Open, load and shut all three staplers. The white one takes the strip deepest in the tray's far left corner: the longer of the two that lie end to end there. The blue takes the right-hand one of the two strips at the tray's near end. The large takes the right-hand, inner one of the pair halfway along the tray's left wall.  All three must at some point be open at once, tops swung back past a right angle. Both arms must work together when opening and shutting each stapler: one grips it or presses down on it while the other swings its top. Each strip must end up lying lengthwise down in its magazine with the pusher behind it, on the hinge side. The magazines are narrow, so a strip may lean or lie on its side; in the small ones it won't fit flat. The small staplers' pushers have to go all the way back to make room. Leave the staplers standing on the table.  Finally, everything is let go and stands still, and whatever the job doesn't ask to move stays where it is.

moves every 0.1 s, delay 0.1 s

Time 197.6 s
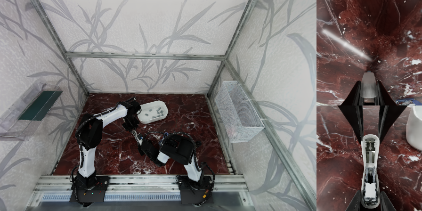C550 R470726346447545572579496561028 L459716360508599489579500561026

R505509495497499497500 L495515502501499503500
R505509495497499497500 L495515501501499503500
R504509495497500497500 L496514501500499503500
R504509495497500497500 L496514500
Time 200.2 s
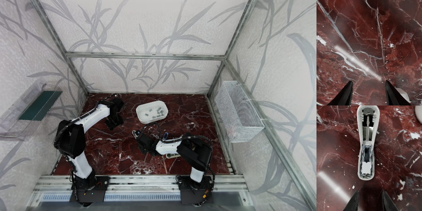C550 R477723340468581549576491564032 L429706362492600505577503563050

R485471515487503496494 L483505503504503502500
R486476516485503493494 L491504502503502501500
R490486513484503491494 L498499503503502500500
R491492512483502490494 L500499502502502500500
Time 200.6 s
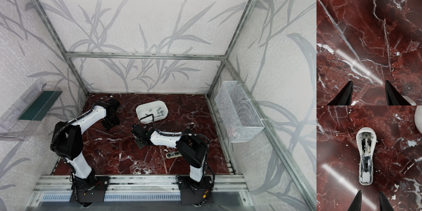C550 R474717345476590538576493564024 L424707362489599507578504563050

R494497508488502494500
R495499505494502499500
R495498503498501503500
R490497507501501505500
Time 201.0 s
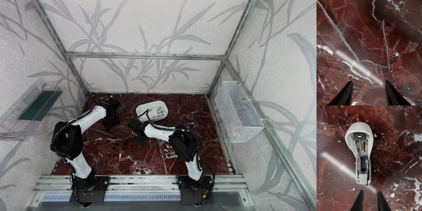C550 R475719345488596524577494564020 L424707363489599508578503562050

R488499510503501506500
R488500511503501506500
R488498512504502506500
R486495513505502507500
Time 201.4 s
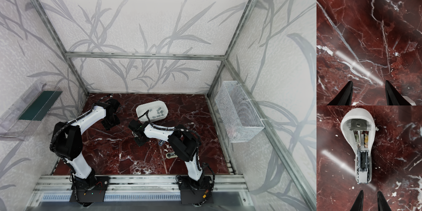C550 R476721344489597522576494564020 L424707363490599509579503561050

R485492514505502508500
R485491514505501508500
R484491514505501508500
R485491514505502508500
